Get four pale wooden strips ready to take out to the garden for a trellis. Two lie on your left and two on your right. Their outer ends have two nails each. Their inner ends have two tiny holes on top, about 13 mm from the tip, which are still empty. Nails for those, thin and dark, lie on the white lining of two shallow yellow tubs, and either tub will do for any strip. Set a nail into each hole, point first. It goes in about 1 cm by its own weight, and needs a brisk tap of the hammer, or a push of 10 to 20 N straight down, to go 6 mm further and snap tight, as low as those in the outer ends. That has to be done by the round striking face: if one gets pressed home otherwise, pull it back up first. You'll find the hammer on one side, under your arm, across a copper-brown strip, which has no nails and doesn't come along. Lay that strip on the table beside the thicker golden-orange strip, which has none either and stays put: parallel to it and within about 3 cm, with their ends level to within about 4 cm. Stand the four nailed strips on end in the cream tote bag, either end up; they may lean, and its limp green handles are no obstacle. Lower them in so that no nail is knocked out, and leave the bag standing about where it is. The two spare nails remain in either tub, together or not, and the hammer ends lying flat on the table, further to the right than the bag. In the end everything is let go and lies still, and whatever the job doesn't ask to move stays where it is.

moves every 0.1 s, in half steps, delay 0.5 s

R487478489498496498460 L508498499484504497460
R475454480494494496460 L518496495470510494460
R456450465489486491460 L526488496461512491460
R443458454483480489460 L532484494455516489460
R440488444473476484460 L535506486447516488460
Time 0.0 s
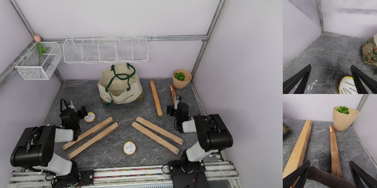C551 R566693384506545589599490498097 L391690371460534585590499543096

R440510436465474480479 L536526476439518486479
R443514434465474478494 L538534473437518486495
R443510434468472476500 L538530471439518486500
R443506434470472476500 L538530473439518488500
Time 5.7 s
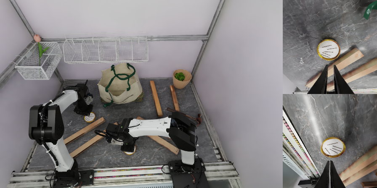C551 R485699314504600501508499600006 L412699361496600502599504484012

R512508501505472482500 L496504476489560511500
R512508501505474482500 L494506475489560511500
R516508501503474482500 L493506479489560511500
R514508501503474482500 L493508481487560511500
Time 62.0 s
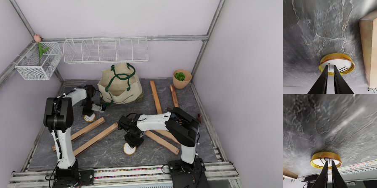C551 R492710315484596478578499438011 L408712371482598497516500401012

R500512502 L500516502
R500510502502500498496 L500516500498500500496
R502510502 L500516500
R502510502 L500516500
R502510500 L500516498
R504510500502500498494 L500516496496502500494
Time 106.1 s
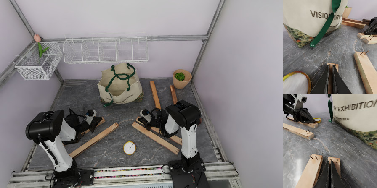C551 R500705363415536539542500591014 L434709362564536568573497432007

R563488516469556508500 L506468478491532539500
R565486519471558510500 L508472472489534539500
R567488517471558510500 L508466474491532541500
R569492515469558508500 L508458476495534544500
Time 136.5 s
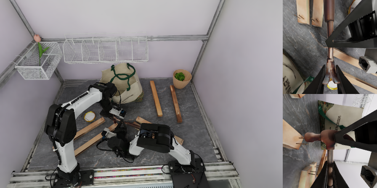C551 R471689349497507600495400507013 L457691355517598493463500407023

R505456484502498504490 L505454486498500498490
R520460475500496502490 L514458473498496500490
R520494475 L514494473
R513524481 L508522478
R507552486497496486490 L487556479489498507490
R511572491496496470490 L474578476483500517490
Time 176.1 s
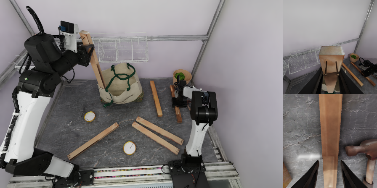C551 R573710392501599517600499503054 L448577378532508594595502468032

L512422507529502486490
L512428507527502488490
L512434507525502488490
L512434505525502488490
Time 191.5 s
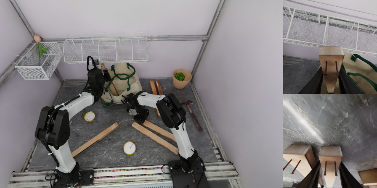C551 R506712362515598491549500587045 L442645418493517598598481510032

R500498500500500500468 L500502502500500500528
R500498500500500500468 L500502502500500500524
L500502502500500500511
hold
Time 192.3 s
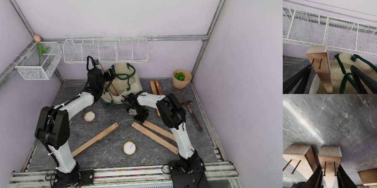C551 R506712362515598491549500587032 L441645418493516598598481510096

R506470496
R513440493
R517416491 L500504500
R519390491504500502490 L501498482
R521374493508502505490 L503494462
R525374492508502505490 L504490448
R523380492509502509490 L503476432
R521388491511502511490 L503470422
R518388495517504517490 L496484414496502504460
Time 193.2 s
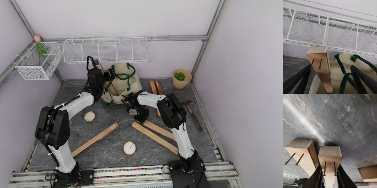C551 R507709361516598489549501587032 L441644418493516598598481510096

R512384501522504524490 L492496413490504505460
R506382504528504530490 L486514415481508509468
R501382508530504532490 L488528415475510512489
R499386510530506532490 L490540413471514516494
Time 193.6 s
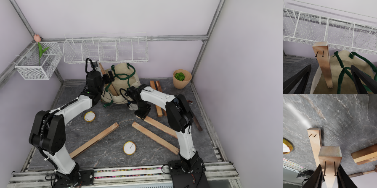C551 R508693360512599493549500587032 L442643410494516599598481509096

R497390512530506532490 L492544413471516518500
R495390516532506534490 L494550411469518518500
R493386516534506536490 L494552411467518520500
R493380518535508539490 L498560414464522522500
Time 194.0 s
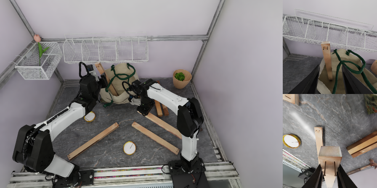C551 R509678360501600503551497586032 L440637396495516599598481508050

R490376521537508541490 L498566414462524523500
R488374521539508541490 L504582416456526525500
R488374521539508541490 L504592418452528527500
R488372521539508541490 L507604424448530528500
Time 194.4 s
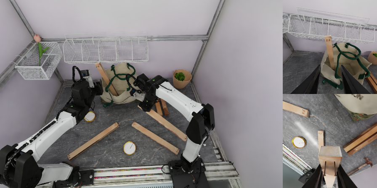C551 R510665359488598513553495584032 L438638382500524597599486503047

R488370523539508541490 L509612428446532530500
R488368523541508543490 L513616435446534532500
R488364523541506543490 L516616441446534530500
R488360521543506545490 L518612447448534530500
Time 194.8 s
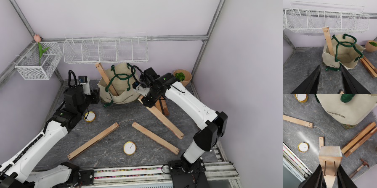C551 R510651360475593526557492582032 L438641369508535593600494494047

R488356523543508545490 L519610453448534530500
R490354521545508545490 L523608460450534529500
R490350521545508547490 L525600464452536527500
R493346520547508547490 L528592466454536525500
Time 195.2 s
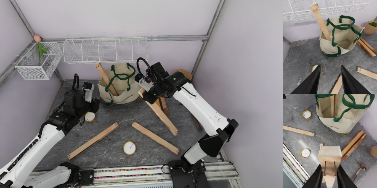C551 R509638361463585538560491579032 L439652360515554583598503480047

R493342520547508547490 L528588468454536525500
R495338518549508550490 L528586468454536525500
R497334516549508550490 L526586468454536525500
R499332514549508550490 L520574469460530521500
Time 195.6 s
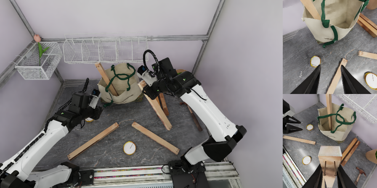C551 R508625362452573549564490576032 L441667354517573566593510465047

R499326512551508550490 L516562471467526518500
R503354508543506541490 L508538474477518512500
R506352506543508543490 L510532477477518510500
R510346505545508543490 L510534477475516510500
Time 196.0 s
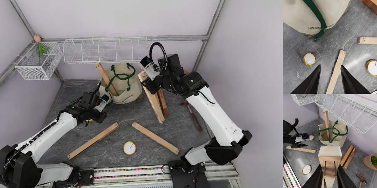C551 R507612364444558559568491573032 L445679351516587547585511449047

R507330509549510550490 L512544477473518512500
R508346505545508543490 L508540474475514510500
R508344505545508543490 L506540472475516510500
R499346514545508543490 L506534474475514510500
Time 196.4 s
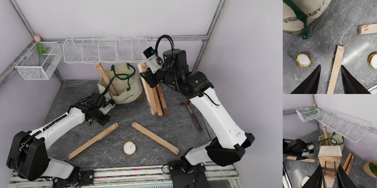C551 R506600366439543566570492570032 L447687349513593534579511439047

R488340525547510547490 L508536476475516510500
R484344533547510547490 L508538474475514510500
R475358544545510545490 L506538472473514512500
R474366550543510543490 L506536472473514512500
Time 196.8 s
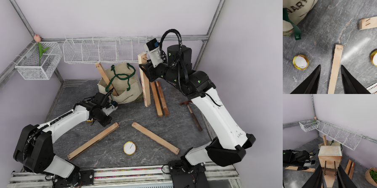C551 R505589368436528571573493568032 L448692349511596527574510434047

R475368546541508541490 L504536472473514512500
R479382543538508537490 L502538470473514512500
R486392531534506532490 L502536470473514512500
R492402524530506530490 L502534470475514512500
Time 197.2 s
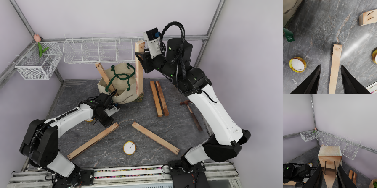C551 R501578373435511575575495566032 L449695348509598520571508430047

R504408506528504526490 L498526472477510510500
R506416502524504524490 L494518472481508509500
R508420501525504522490 L492512473483506507500
R508420501525504522490 L492512475486504505500
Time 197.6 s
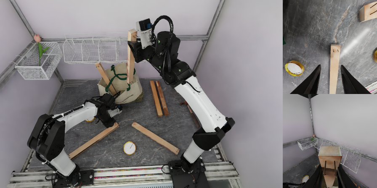C551 R493572384436499577577496564032 L451699348506599514567506426047

R508426503523504522490 L492512475486504505500
R508430501521504519490 L494512475486504505500
R510428499521504519490 L494510477486504505500
R510428499521504519490 L495508482488502503500
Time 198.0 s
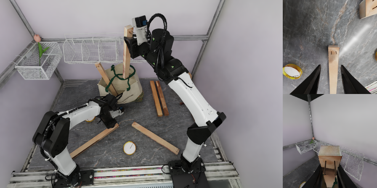C551 R489570388436495577577497564032 L452702347504599510564505423047

R510428499521504519490 L499502488494502502500
R514430495521504519490 L500500494
R517434491519504517490
R521432487519504517490
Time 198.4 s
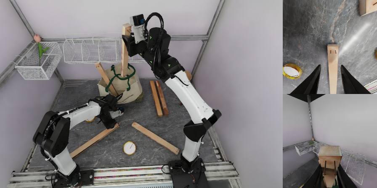C551 R487570391436494577577497564032 L451702346503600507563504422047

R521432485519504517490
R521432485519504517490
R519436487519504517490
R519436487519504517490
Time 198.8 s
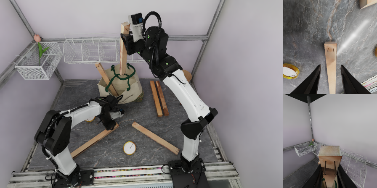C551 R485570393436493577577497564032 L451703344502600503562501422047

R517444489517504515490
R515456489513502511490
R511468491509502509490
R507480490506500504490
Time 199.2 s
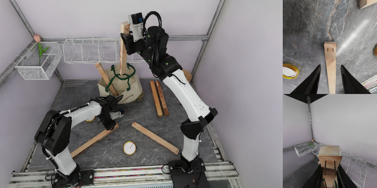C551 R485569393437492577577497563032 L451703344502600503562501421047

R507488492
R504494494
R504498494
R502498494
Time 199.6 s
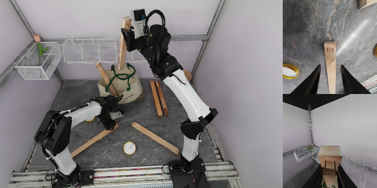C551 R487563392439484577578497562032 L451703344502600503562501421047

R502498494
R502500496
hold
R498506502
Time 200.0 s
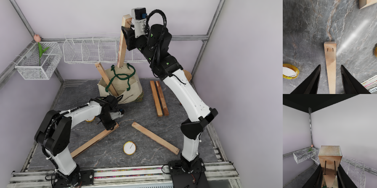C551 R487562392439481577579498562032 L451703344502600503562501421047

R496510504
R496510504
R498510504
R491534519492504495490 L502514500500494500500
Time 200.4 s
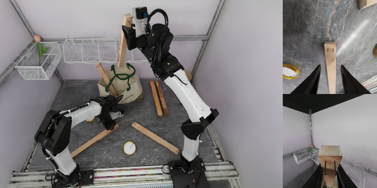C551 R488561391439480577579498562032 L451703344502600503562501421047

R484556533486506493490 L504526500500490500500
R477576544483508491490 L504530498498492500500
R474584550481508491490 L500530498498492502500
R470596558479510490490 L498528498498494502500
R465606566477510490490 L496528498496496502500
R463616570475510488490 L496530496
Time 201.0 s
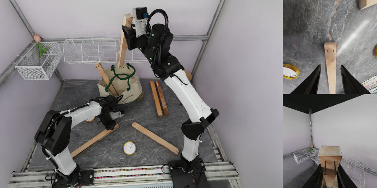C551 R488562392439481577579498561032 L451703344502600504562502422047

R463620570475510490490 L496532496
R469618566477512490490 L496534496496496502500
R476614562478514492490 L496532496496496502500
R482610559480516495490 L496532496
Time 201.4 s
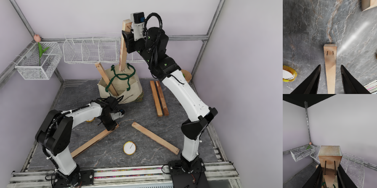C551 R487569395442488580581499559032 L452706345503600505564502423047

R484606557484518497490 L496532496
R488606555486520501490 L496532496496498504500
R490604555488520503490 L496532496496496504500
R494602552490520503490 L496528496
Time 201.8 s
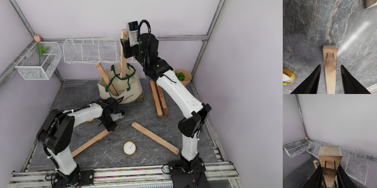C551 R483583403445499583583501555032 L452708344503600505564502423047

R496600550490522505490 L494522494
R503598546491524507490 L494518494
R507598547493526508490 L494516494
R509600545493526510490 L492516493496498504500
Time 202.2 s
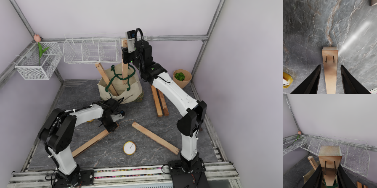C551 R483597409452508587588503548032 L452711345503600505564502423047

R509600543495526510490 L492516493496498504500
R511594541495526510490 L492514493
R511586537497524510490 L494510496
R508566531497518508490 L496504500
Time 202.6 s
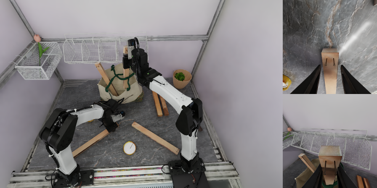C551 R484611414460512591592506539032 L452712345503600505564502423047

R506556525498516506490
R504550522498514506490
R504552522498514504490
R502558522496512502490
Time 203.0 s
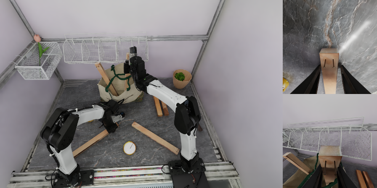C551 R486623417469514594595510530032 L452713344502600503564501423047

R501562520496510502490
R499554518496508500490
R499550516496506500490
R499548518496508500490
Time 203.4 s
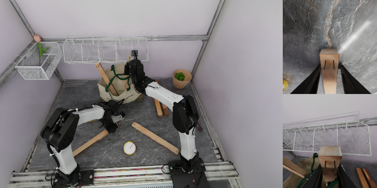C551 R488628420476514596597514522032 L452714344502600503565501424047

R501550518496508500490
R501556518494508500490
R499554516494506498490
R499548514494504498490
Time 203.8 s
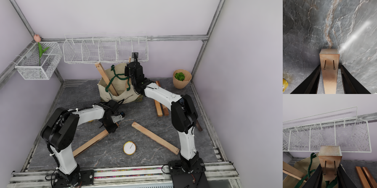C551 R489632421479514597597515519032 L452714344502600503565501424047

R499542512496504498490
R499540512
R499540512
R497538512496504498490
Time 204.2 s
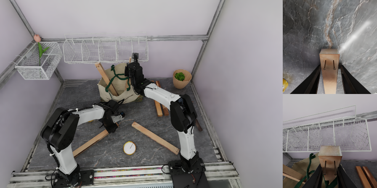C551 R489633421481514597597516517032 L452714344502600503565501424047

R497534512
R499526508
R502510504
hold
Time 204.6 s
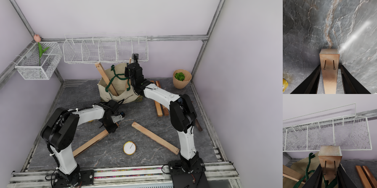C551 R489634421481514597597516516032 L452714344502600503565501424047

R500492498
R500492498
R500492498
R502494500
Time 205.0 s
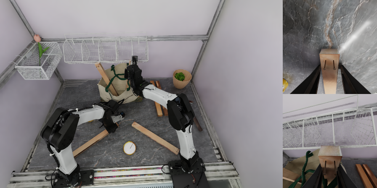C551 R488640423483516597598515515032 L452714344502600503565501424047

R500494500
R500494500
R500494498
R500494500
R500494498
R500494500500500500540 L500500500500500500460
R500494500500500500540 L500500500500500500460
R500496500500500500540 L500500500500500500470
R500498498500500500527 L502498500500500500469
R500498498498500500523 L502498500500500500469
R502500500498500500510
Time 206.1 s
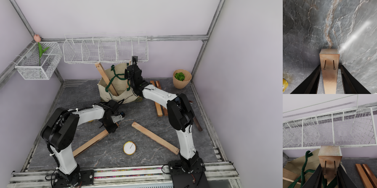C551 R488640423483516597598515514034 L452714344502600503565501424039

hold
hold
hold
hold
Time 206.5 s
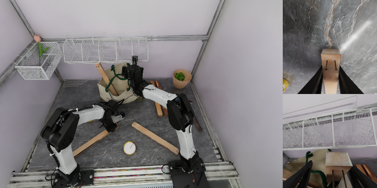C551 R488639423483515597598515514090 L452714344502600504565502424032

hold
L494470496
L489440491
L485414487
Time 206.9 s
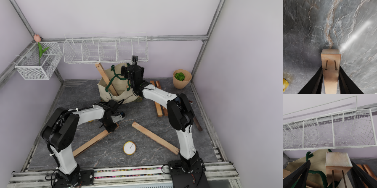C551 R488639423483515597598516514095 L452714344502600504565502424032

R501492480 L485392489504500496490
R505486460 L481384489506500494490
R512482445 L477388484504500496490
R511484435 L479392484509498493490
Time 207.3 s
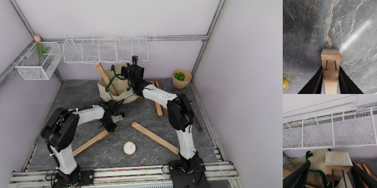C551 R488639423483516597598515514095 L452714344501600503565502424032

R509490434 L485394487513498489490
R510502439498500498500 L487392491517496485490
R514514441494498494460 L492390499523496482490
R518520441491496491460 L494390506528494478490
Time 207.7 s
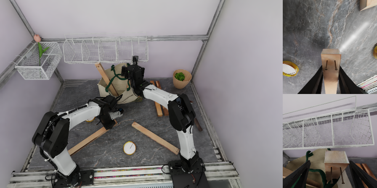C551 R490638421483516597598515514095 L450700344502600505565503424032

R520522441489496489468 L497392508530494476490
R527528432485494487490 L499390510532494474490
R530536422481490483495 L501388514532494474490
R532544414477488480500 L501386516534492474490
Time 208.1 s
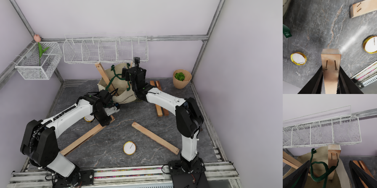C551 R491634412482515597598516515095 L448688343505599510567504426032

R530544412475486480500 L501386516534492472490
R528550412473486478500 L501384514536492472490
R528560414472484476500 L501382514536492472490
R526574414468484474500 L503380516538492473490
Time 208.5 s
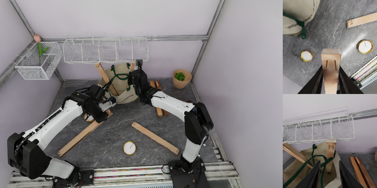C551 R496632402481519596598514517046 L447672344514596524570508429032

R524582413464482469500 L505378518538492471490
R520592415458478467500 L503376518540492471490
R518602417456476463500 L504372522542492469490
R513614423453474461500 L504366522546492469490
